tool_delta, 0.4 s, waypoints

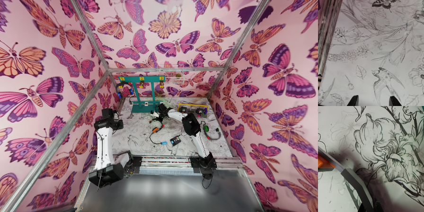R -48 851 506, -54 83 14, 23 -1 97, 10. L -337 656 330, -11 91 40, 97 0 25, 33. Camera 872, -2 78 63, 100 2 0

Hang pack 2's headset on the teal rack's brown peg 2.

R499501501499500501524 L508511505496499509501
